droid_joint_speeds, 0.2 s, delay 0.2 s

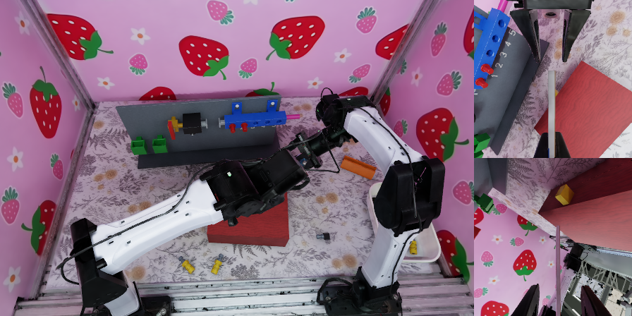R joints 10 110 97 -82 -54 52, 326 -115 199, -16 80 -58, -76 -47 -44, 40. L joints -67 98 102 -63 -28 7, 239 -43 271, 60 -22 -77, -76 -47 -46, 4. Camera -90 42 874, 55 -4 -84, -5 -100 1

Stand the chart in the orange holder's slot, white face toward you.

[0.15, -0.01, -0.18, 0.34, -0.01, 0.20, 0.58, 0.00, 0.00, 0.00, 0.00, 0.00, 0.00, 1.00]
